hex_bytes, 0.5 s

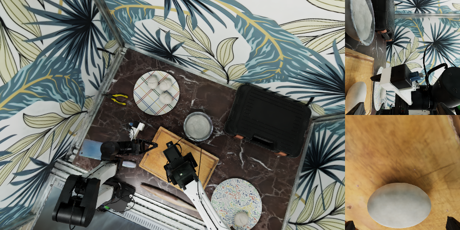R 37 833 -110, 0 100 0, 89 0 46, 90. L -79 758 -21, 100 1 6, 1 -100 1, 77. Camera 909, 0 99 15, 100 0 0

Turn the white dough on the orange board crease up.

7FE7F88CB80080080000B800800800800800800257
